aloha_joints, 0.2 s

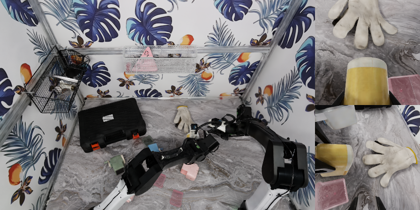R joints -8 102 68 -30 -51 -82, 406 -234 124, 38 73 -57, 92 -23 32, 21. L joints -62 137 111 -33 -38 -49, 365 -137 65, 73 -4 -68, -3 -100 3, 46. Camera -96 56 872, 67 -1 -74, -2 -100 0
[-1.080, 2.392, 1.929, -0.578, -0.665, -0.857, 0.50, -0.144, 1.783, 1.193, -0.530, -0.892, -1.428, 0.23]

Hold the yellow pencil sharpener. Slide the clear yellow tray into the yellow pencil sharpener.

[-1.081, 2.398, 1.916, -0.580, -0.736, -0.862, 0.00, -0.144, 1.783, 1.193, -0.530, -0.892, -1.428, 0.22]
